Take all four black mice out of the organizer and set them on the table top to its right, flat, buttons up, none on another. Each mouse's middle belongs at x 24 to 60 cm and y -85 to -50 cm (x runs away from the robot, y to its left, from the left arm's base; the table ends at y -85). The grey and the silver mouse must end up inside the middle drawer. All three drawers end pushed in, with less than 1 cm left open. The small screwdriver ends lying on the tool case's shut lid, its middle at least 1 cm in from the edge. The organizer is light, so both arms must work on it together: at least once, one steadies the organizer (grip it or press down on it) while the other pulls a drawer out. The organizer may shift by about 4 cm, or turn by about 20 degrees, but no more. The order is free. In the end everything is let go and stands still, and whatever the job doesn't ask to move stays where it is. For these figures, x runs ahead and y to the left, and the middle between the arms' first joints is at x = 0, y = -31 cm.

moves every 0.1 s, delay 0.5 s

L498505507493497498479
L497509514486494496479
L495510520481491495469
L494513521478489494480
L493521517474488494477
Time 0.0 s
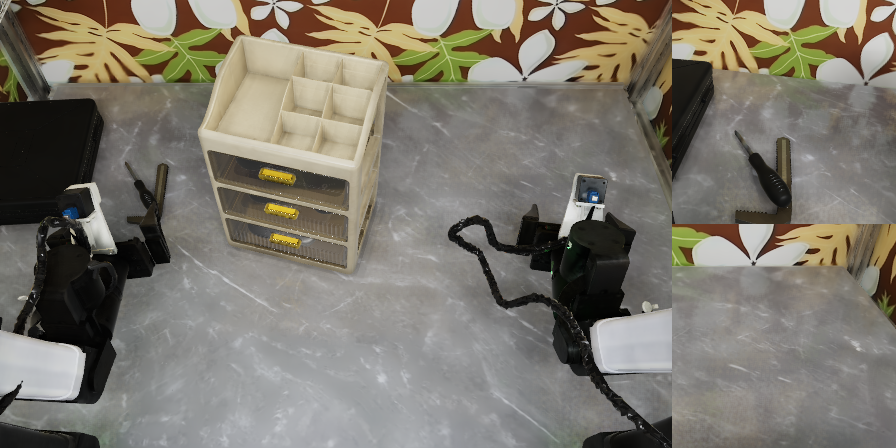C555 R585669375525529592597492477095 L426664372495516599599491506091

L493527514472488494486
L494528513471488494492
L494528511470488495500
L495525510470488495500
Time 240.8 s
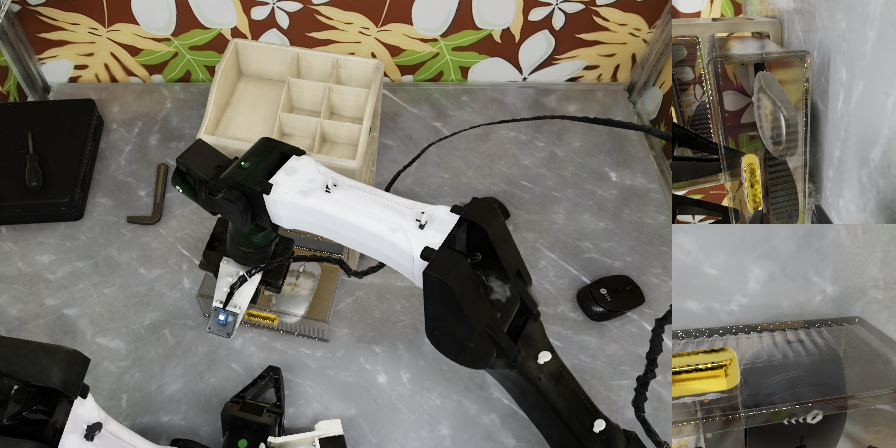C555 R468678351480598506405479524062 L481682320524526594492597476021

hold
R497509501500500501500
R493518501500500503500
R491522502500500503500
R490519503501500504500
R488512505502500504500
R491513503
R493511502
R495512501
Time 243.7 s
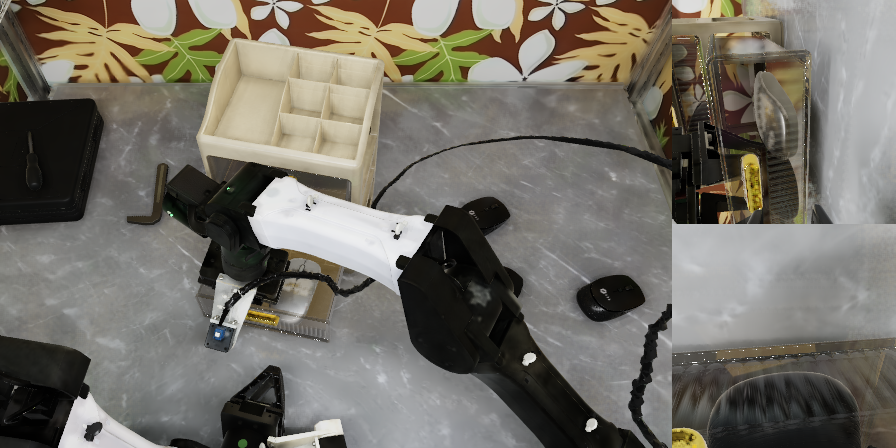C555 R468687353489598514404486523062 L481682320524526594492597476021

R505505505503499491500
R505504503502499493500
R507503501501499495500
R506502501501499496500
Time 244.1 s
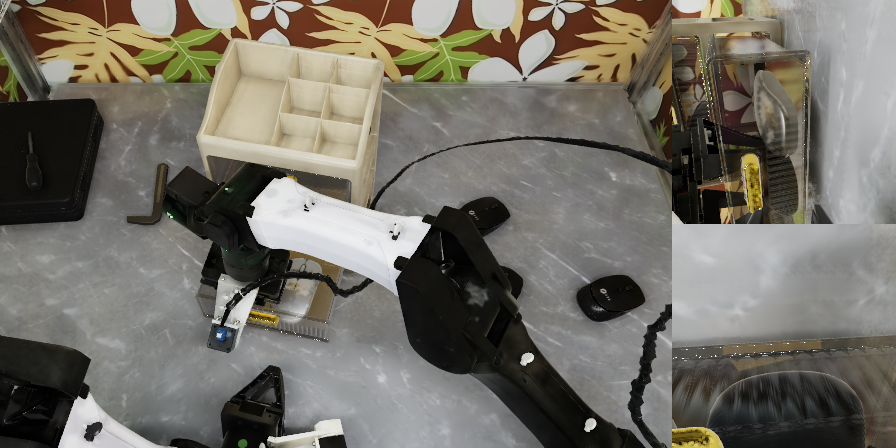C555 R468687354491598515404488523062 L481682320524526594492597476021

R504502501501499497500
R504502501501499497500
R503502501
R503501501
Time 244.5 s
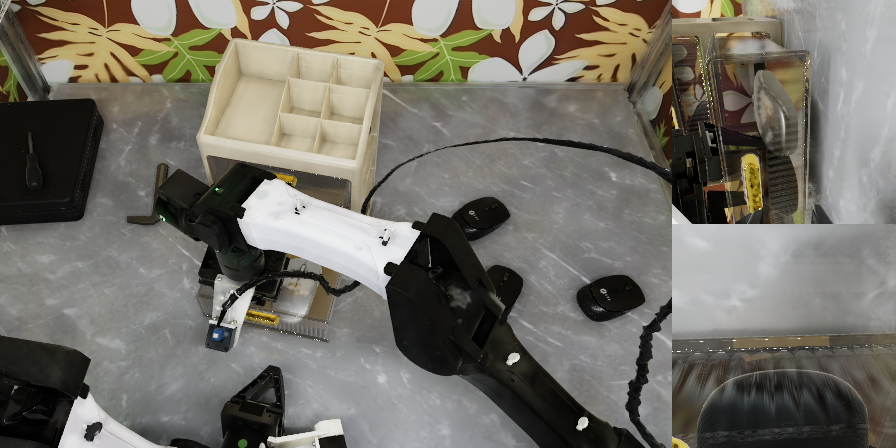C555 R468688355496599517403492523062 L481682320524526594492597476021

R502501501
hold
hold
hold
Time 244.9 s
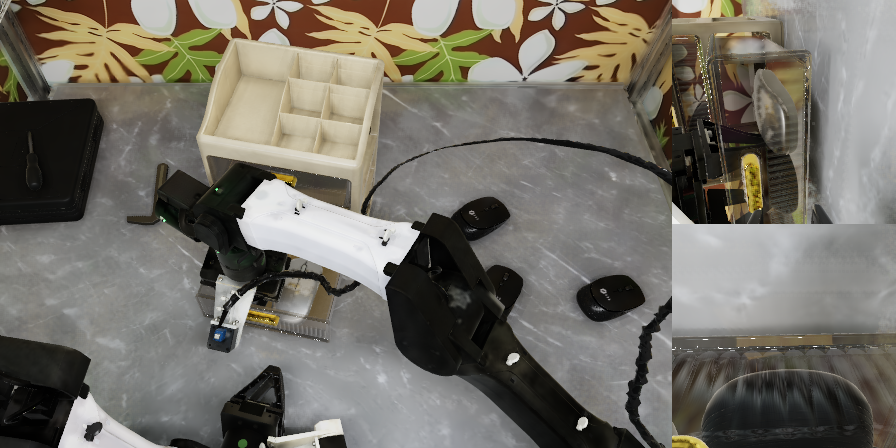C555 R469688355497598517403493522062 L481682320524526594492597476021

hold
hold
hold
R499501500
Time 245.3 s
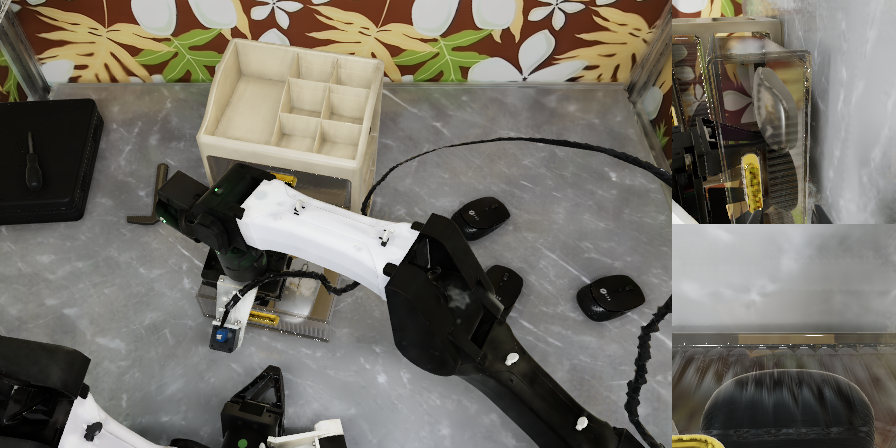C555 R470688355499598518403495522062 L481682320524526594492597476021

R499503500501500499500
R499504500
R499504500501500498500
R499502500
hold
R500501499500500500495
R500501499500500500495
R500501499500500500490
R500501499500500500495
R500501499500500500495
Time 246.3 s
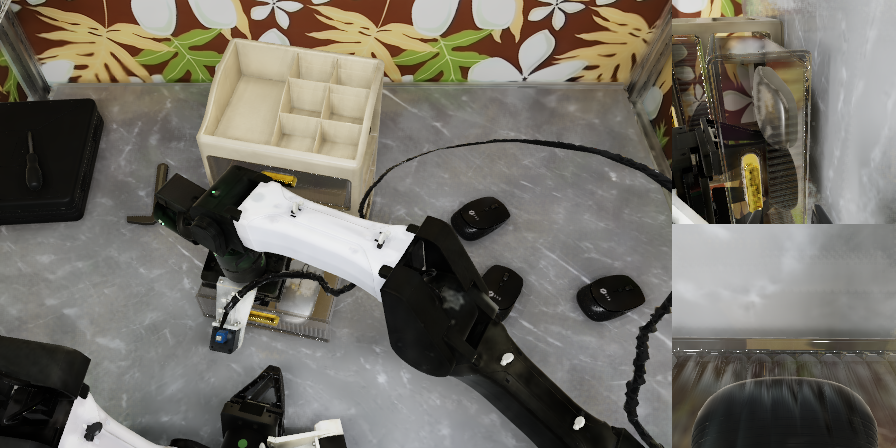C555 R470689355500598518402496522061 L481682320524526594492597476021

R500501499500500500495
R500501499500500500505
hold
hold
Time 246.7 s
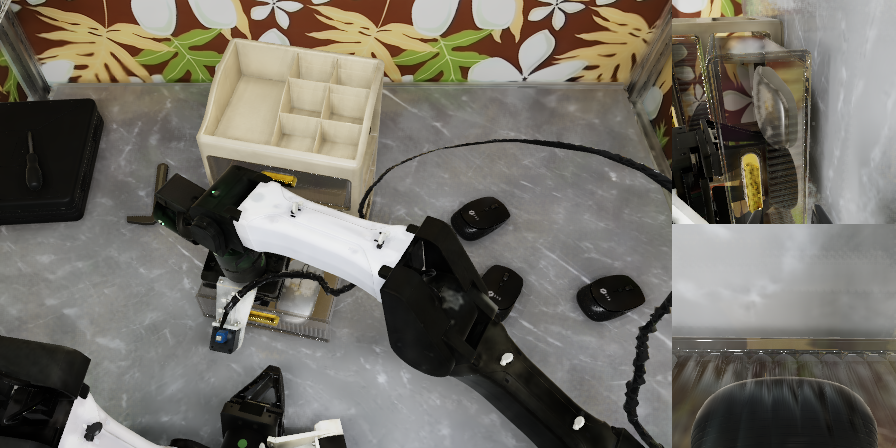C555 R470689355500598518402496522059 L481682320524526594492597476021

R500498499
R500495500
R500489500
R501484500
R501476500
R503471500
R505464498501500502500
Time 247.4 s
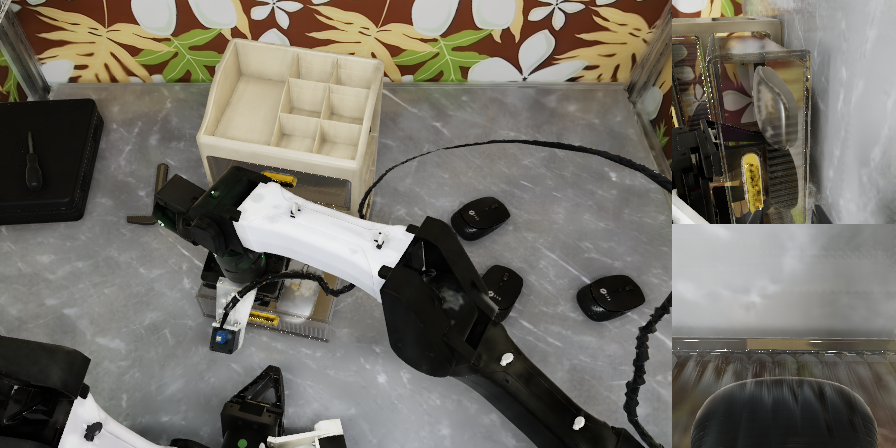C555 R470689355501598519402497521059 L481682320524526594492597476021

R508460497502500502500
R510449495503500504500
R510434495504500507500
R507438497505500508500
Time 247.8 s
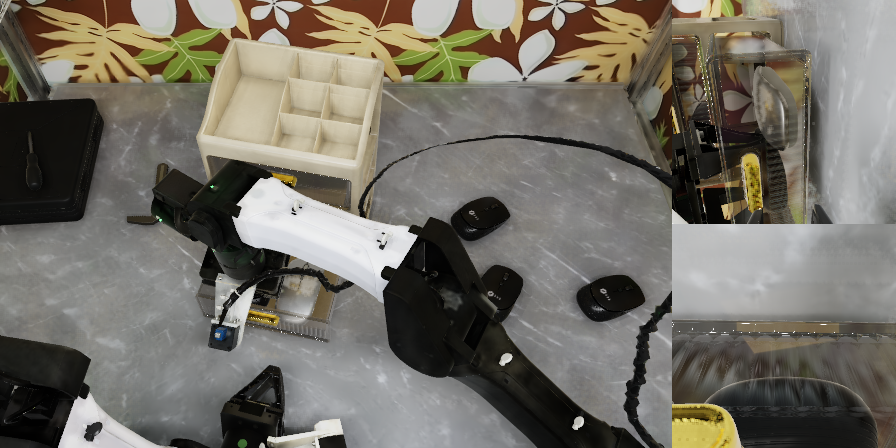C555 R470684355500598519402496521059 L481682320524526594492597476021

R505452498504501507500
R503469500503500505500
R502481500502500503500
R502483500
